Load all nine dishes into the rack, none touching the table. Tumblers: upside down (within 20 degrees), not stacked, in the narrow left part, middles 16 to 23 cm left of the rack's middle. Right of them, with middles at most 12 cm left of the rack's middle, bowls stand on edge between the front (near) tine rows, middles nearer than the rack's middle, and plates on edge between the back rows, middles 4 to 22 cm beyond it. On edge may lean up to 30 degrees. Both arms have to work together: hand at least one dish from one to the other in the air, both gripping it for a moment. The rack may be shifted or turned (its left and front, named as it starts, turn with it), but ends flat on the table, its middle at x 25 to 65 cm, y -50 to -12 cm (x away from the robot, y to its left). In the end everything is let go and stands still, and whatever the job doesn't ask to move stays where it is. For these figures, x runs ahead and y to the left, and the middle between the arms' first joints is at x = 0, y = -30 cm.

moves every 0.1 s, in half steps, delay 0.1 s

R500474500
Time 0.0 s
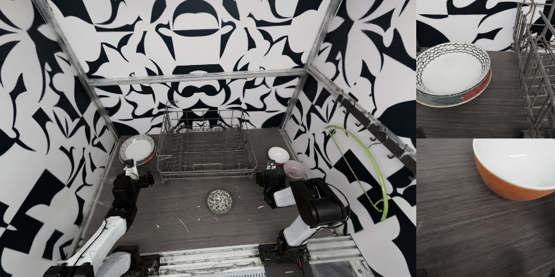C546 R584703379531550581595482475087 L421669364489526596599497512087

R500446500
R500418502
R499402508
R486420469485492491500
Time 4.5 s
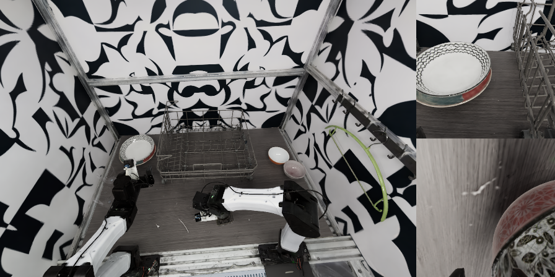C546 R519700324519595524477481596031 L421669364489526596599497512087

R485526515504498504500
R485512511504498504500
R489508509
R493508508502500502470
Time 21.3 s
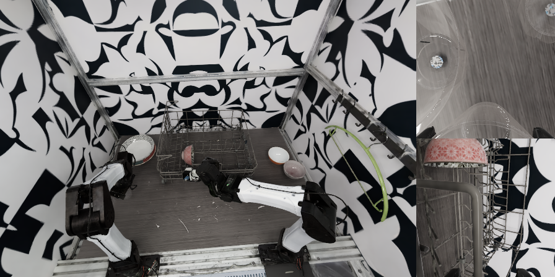C546 R498660367481542589495409542016 L393700352459591504513501599069

R487502509500498500485 L502504502
R491490509 L502504502
R491490509 L502504502
R491490509 L502504502
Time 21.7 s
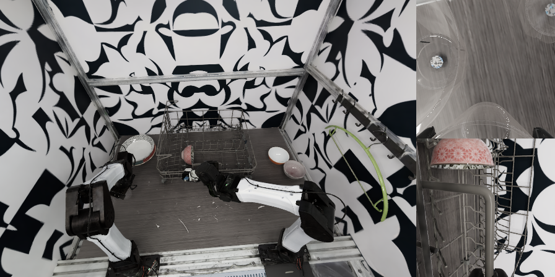C546 R498661367481544588496410544006 L392700352459591504513501599069

R493490508 L502504502
R496490506 L502504502
R498492504 L502504502
R498492504 L502504502
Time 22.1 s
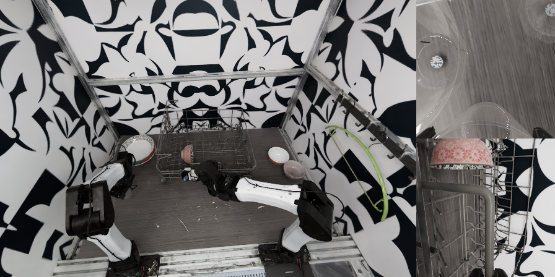C546 R497661368481544588496410544006 L392700352459591504513501599069

R499492482 L502504502
R501492458 L502504502
R504492436 L502504502
R510492416 L502504502
R513492399 L502504502
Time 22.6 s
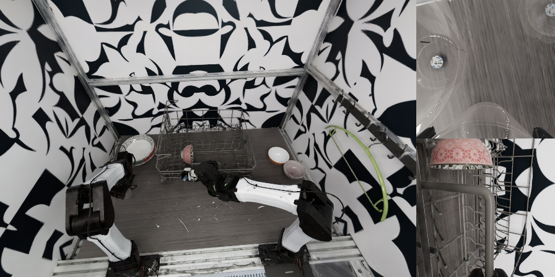C546 R497661366481542589496409542006 L392700352459591504513502599069

R517492389 L502504502
R521492391 L502506502
R525492395 L502504502
R529492400 L502504502
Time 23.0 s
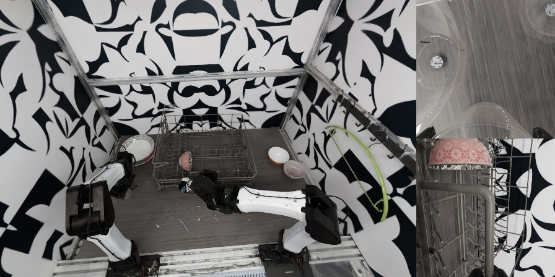C546 R496661353480542588496409542006 L392700352459591504513502599069

R531492402 L502504502
R533492426 L502504502
R533490450 L502504502
R533490482 L502504502
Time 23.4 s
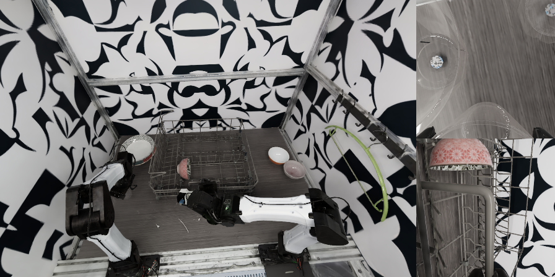C546 R495661344479543588495410543006 L392700352459591504513502599069

R532490500 L502504502
R532490498 L502504502
R530490496 L502504502
R530490496 L502504502
R530490494 L502504502
R530490494 L502504502
R530490494 L502504502
R528490496 L502504502
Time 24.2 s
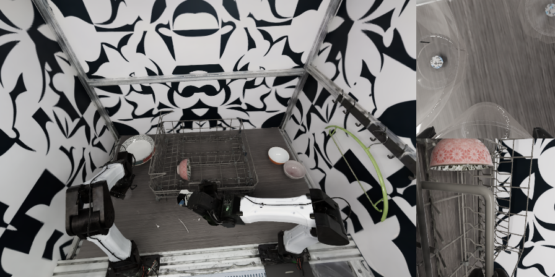C546 R496661343478543588495410543006 L392700352459591504513502599069

R524490498 L502504502
R520490499504506498496 L502504502
R516490501506506498496 L502504502
R516490505506506498496 L502504502
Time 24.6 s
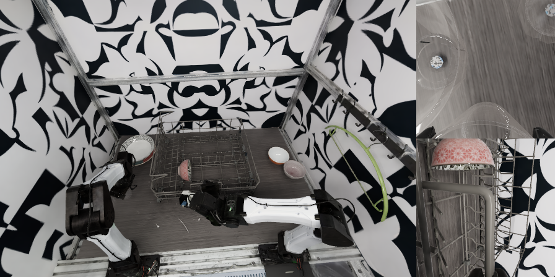C546 R497661343477544587494410544006 L392700352459591504513502599069

R514490505506506498496 L502504502
R512490507506506500496 L502504502
R510490507506506500496 L502504502
R508490507506506500496 L502504502
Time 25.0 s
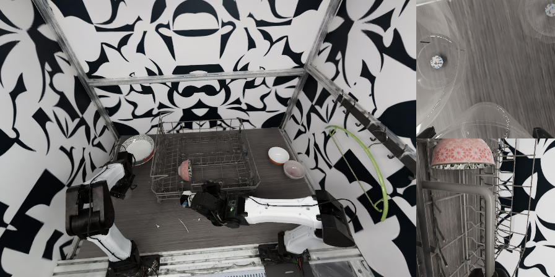C546 R498661342477544587494411544006 L392700352459591504513502599069

R506490504506506500496 L502504502
R506490506506506500496 L502504502
R508490507506506500496 L502504502
R506490506506506500496 L502504502
R504490506506504500496 L502504502
R504492504506504500496 L502504502
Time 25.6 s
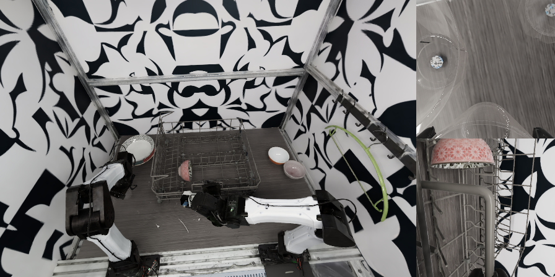C546 R498661342478544587494410544006 L392700352459591504513502599069

R504492504506504500496 L502504502
R502492504504504500496 L502504502
R502492506 L502504502
R502492504 L502504502
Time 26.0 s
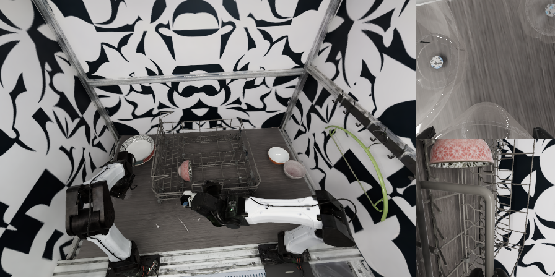C546 R499661342479544587494410543006 L392700352459591504513502599069

R502492504 L502504502
R502492504 L502504502
R502492504 L502504502
R502492504 L502504502
R502494504 L502504502
R502492504 L502504502
R502494504 L502504502
R502492504504502500536 L502504502
R502492504504502502536 L502504502
R498498502500502504524 L502504502
R487524491490492505500 L502504502
R487524491490492505500 L502504502
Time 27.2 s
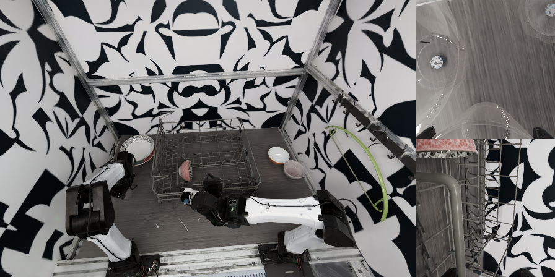C546 R501657344483538591493407537041 L392700352459591504513502599069

R487524491490492505500 L502504502
R487524491490494505500 L502504502
R487522491490494505500 L502504502
R492512467490492503500 L502504502
R498500444490492501500 L502504502
R491476421485492513500 L504480502
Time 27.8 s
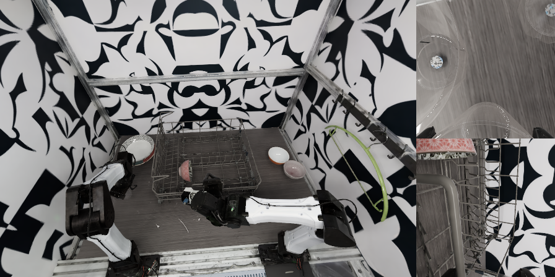C546 R500656342482538591498407538041 L392700352459591504513502599069

R488456409483492521500 L506456500
R471438418469494542500 L514412503
R463436425458492555500 L520372501504500498490
R454442439449492567513 L533338512517502491490
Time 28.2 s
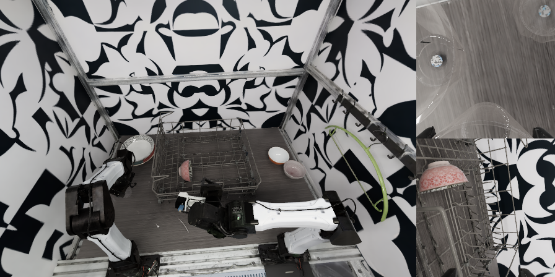C546 R494640330468537587522413544041 L394694355460591504514502599069

R446454444443488572513 L543320513527500484490
R439466458441484576518 L559312512538502474490
R428468469443480580511 L573312511544506467490
R424462493448478587517 L590320502545510459490
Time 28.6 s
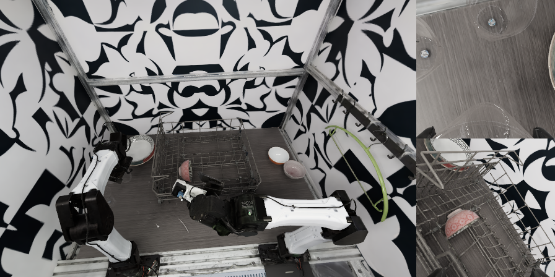C546 R487629325450537578554442561064 L400668362468592522517483597069

R423452515454476593512 L600324497545514453490
R428454531461476598516 L617332494548520447490
R430462535465474600510 L629338491548526443490
R435472536469474602507 L647354496544536435490
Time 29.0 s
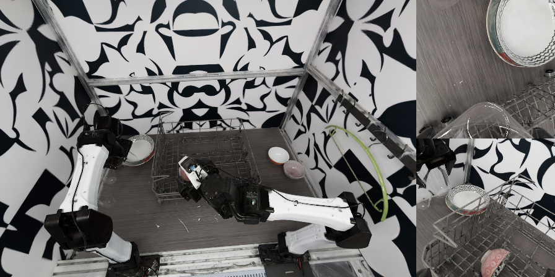C546 R481619335435520573572487568085 L414644365493589544519458589069

R443472536469474606500 L660362505545542429490
R460480533469474606500 L673380516543548425490
R470488536469472608500 L685392524543552421490
R486506533469470606500 L693394523547554419490
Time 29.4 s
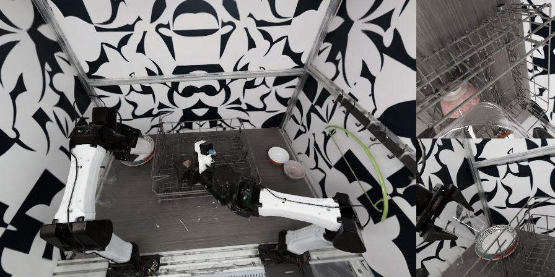C546 R480614345432491572566536566087 L437630369531577556519437576069

R498518530469466604500 L695396519552556417490
R515524521471462602500 L691404491552556417490
R527524516473460600500 L685396466556556418490
R528524504478460585500 L648392450553548427490
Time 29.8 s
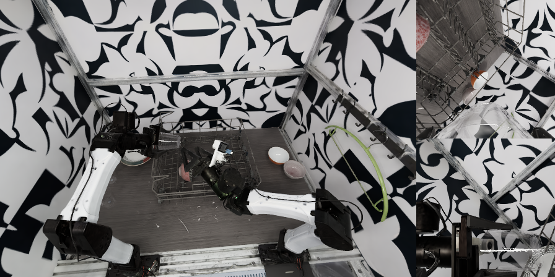C546 R486617353440466572531573560087 L466630370569552550511424564069

R522524495483460569500 L616388444550540437490
R503518486491466540500 L565390460543526455490
R485522485497472516500 L532400470536514470490
R469528486500478498500 L509410479529508480490
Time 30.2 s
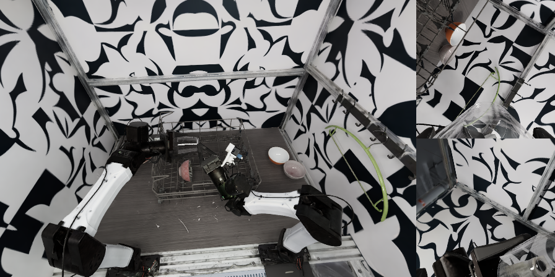C546 R494615354449450570498582557087 L480625366585529544501416554069

R459542489501482486500 L504426476523506487490
R454550493499484480500 L502438474519506489490
R452556495500484476500 L502442472517504491490
R456550493500486476500 L500450476516504493490
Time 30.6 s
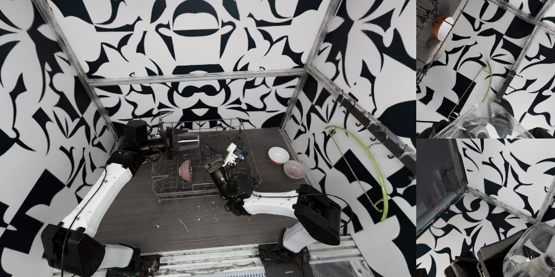C546 R493615354448448568494582557087 L480620365586523545498413549069

R468536494499490480500 L501466484510502495490
R478520495501494488500 L502490494
R488510495501496492500 L502506504
R494504498 L502512506
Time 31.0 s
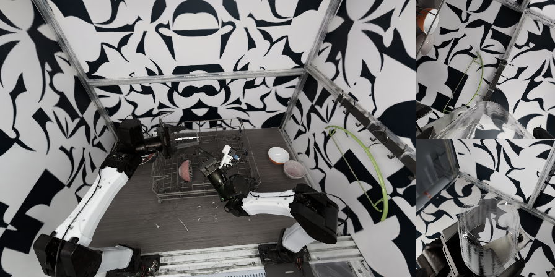C546 R489620353441453565497582557087 L480614362588518545496410544069

L500512506
R502496500 L500512504
R504494500 L500510504
R506494500 L500508504
